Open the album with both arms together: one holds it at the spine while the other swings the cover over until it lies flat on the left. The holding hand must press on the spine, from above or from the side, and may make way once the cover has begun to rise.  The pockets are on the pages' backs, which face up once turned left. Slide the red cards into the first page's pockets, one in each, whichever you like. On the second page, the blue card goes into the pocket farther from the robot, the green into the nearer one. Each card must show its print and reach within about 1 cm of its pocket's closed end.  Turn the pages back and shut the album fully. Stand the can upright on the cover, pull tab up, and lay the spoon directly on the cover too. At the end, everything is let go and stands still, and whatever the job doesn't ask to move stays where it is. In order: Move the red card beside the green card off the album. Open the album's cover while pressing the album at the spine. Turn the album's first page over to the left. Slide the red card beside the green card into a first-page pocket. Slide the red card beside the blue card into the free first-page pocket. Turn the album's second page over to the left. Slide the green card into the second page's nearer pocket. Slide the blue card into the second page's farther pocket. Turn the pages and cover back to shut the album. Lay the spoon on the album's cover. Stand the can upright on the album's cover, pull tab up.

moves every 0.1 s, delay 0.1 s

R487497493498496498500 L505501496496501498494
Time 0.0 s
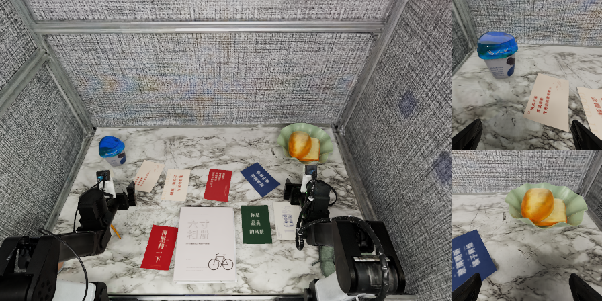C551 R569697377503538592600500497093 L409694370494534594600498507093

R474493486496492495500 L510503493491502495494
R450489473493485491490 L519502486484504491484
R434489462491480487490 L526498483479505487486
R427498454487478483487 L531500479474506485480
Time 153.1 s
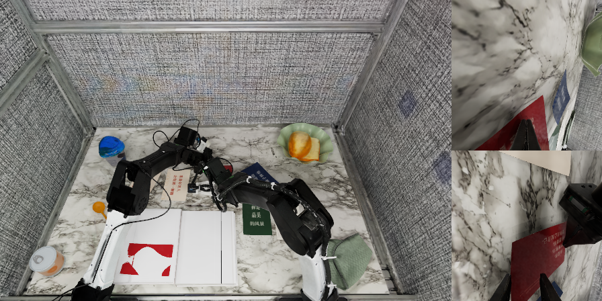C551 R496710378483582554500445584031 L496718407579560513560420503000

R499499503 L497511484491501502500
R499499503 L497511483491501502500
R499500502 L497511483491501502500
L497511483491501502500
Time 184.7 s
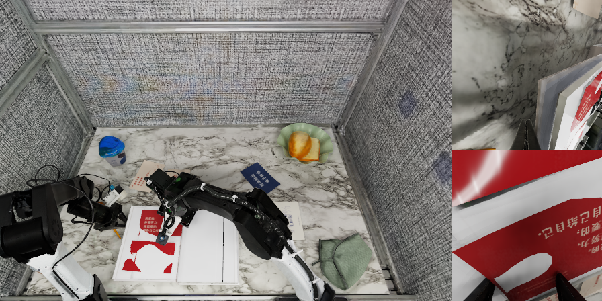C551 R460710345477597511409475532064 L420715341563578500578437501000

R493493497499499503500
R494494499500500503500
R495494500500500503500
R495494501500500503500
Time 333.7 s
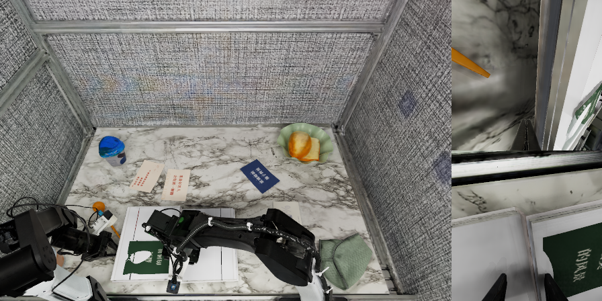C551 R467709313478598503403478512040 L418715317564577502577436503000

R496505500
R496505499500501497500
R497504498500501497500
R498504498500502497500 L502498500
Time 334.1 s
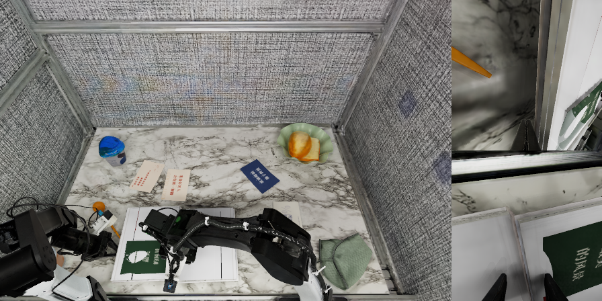C551 R465709314477597503403477512040 L418715317563578502577437503000

R499504498500502497500 L502498500
R500504498500501497500 L502498499
R500504499500501497500 L502498499
R500504499 L502498499
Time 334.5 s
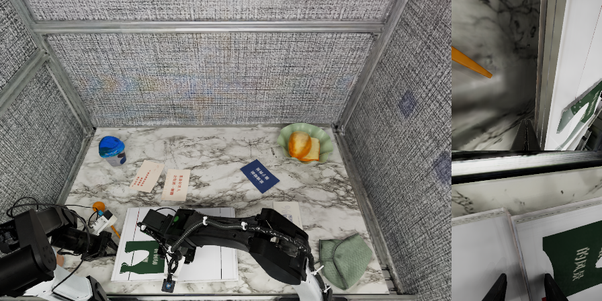C551 R464709314478598502403478513040 L418715317563578502578437503000

R499504498 L502498499
R499504498 L502498499
R500504499 L502498499
R500504499 L502498500
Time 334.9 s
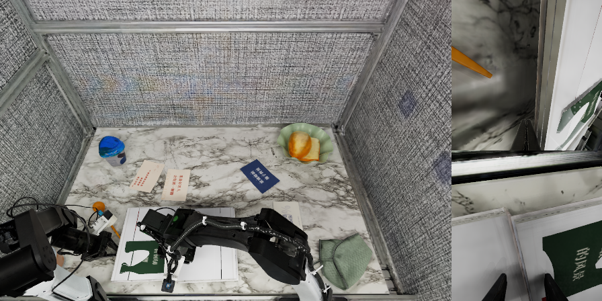C551 R464709314479598502403479513040 L418715317563578502577437503000

R500504498 L502498500
R500504499 L502498499
R499504499 L502498499
R500504498 L502498500
R499504499 L502499499
R499504499 L501499499
R499501499
R499498499
R500494498
R499491499
R499486499
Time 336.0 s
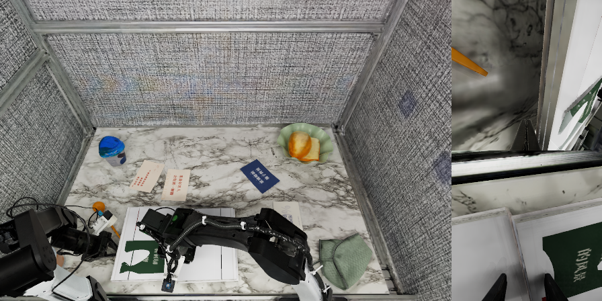C551 R465709314480598502403480513040 L419715317565576502576435504000

R499482499 L497503502
R500477499 L496504502502500504500
R501472499 L495504502502500504500
R500473499 L495504502502500504500
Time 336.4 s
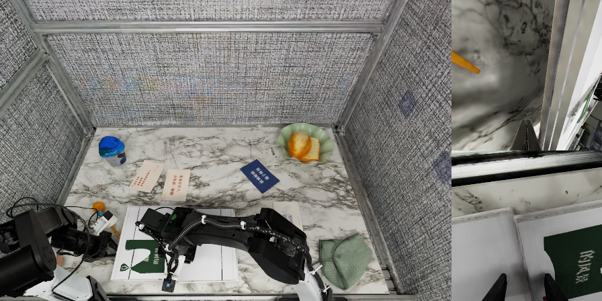C551 R466708313483599501402483513040 L420714316566575501575434505000

R499475500502501503500 L495504503502500504500
R497476500502501504500 L495503503502500504500
R496476501502501504500 L495503502501500503500
R496476501502501504500 L496502501
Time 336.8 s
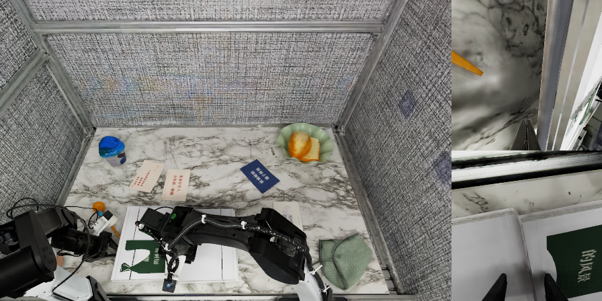C551 R467708313485599501402485513040 L419714317565576503576435504000

R496476501503501505500 L498502500
R496478501503500505500
R497481501502500504500
R498488502
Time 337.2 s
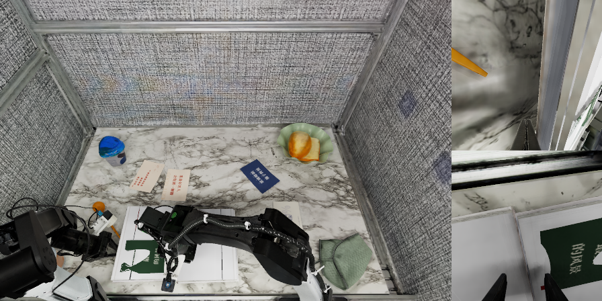C551 R466704313482598502403482513040 L419715317564577503577436504000

R499495502
hold
R501502501
hold
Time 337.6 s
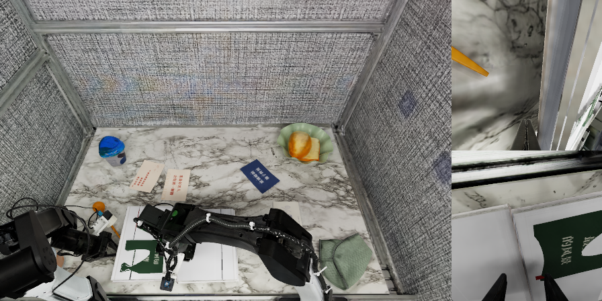C551 R465701313481598502403480513040 L418715317564577503577436504000

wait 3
R511490504 L492499500
R522479508 L484499500
R535476523501504498500 L478492500
R546479539500508497500 L476485499
R555490552500511494506 L483467498
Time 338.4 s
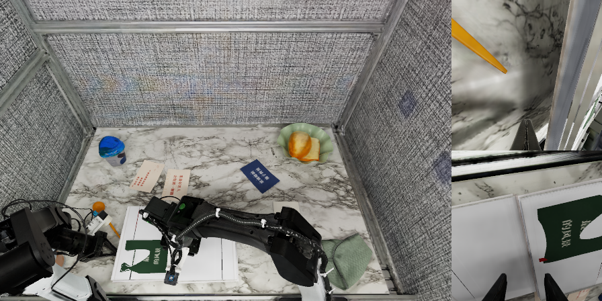C551 R470695318479598504404478516040 L414714318563577504577436506000

R561500557499513491506 L490454495499503499500
R563503558499512490507 L509449507498502498500
R563502558499512490500 L523449520
R561500559500512491506 L540458537497498498500
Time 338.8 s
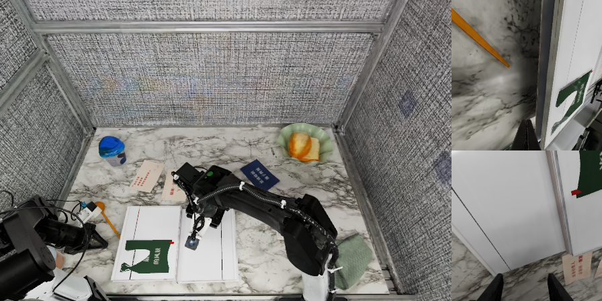C551 R488692338486599508407484534048 L410703321561579505579439503000

R558500560500512492500 L549464550497494497500
R557505561499512492506 L552474560497490497500
R557512560497512490500 L550480568499487497500
R558516559496512490506 L549489574499486497500
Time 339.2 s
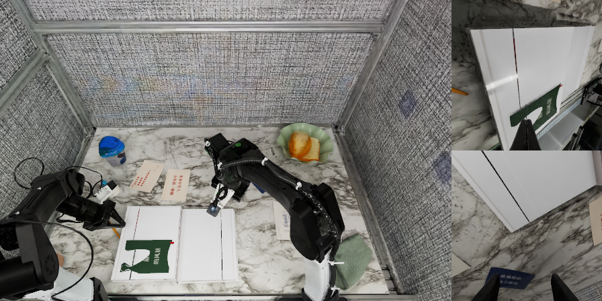C551 R507689360492599513415486551056 L425694335560580501580440501000

R558516559496511490500 L549495576499486497500
R558519558496512490506 L550495578501487498500
R558523557496512491500 L550494579502487498500
R557531555495512491506 L544492572503489498500
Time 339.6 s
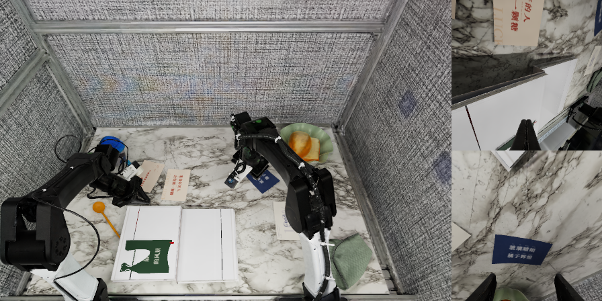C551 R525691383500599515424490565063 L441693355560580502580440509000

R557537553495512491500 L538492564502490499500
R549541544494510492500 L527493549502491500500
R542543533494508492500 L520495538502493500500
R529539518493505494500 L511497524502495500500
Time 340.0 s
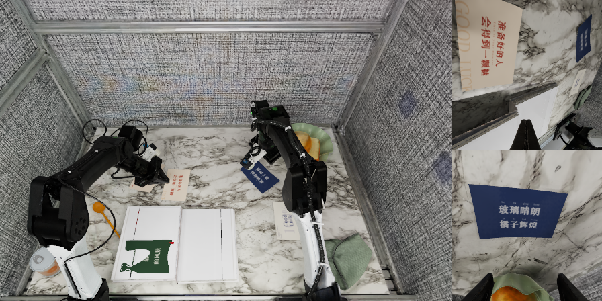C551 R542698403508598516435493576068 L453692372560579507578439514000

R521535509493503495500 L505498516502497500500
R513526500493501496500 L502499512
R507520495493500497500 L502498511503499500500
R504517492493499498500 L501498511503499500500
